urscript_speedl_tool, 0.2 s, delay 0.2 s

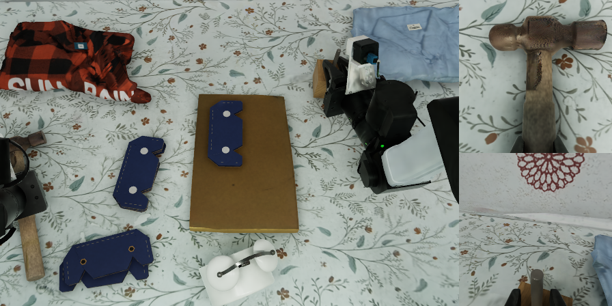R 200 624 523, -28 12 95, 96 1 28, 25. L -346 679 294, -21 81 55, 94 1 35, 23. Camera 696, 1 88 48, 100 -1 0

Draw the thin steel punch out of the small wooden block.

speedl(in_tool([0.000, 0.000, 0.000, 0.00, 0.00, 0.00]), a=5) # right
rq_move(255) # right
speedl(in_tool([0.053, 0.005, -0.071, -0.01, 0.01, -0.01]), a=5) # left
rq_move(255) # left
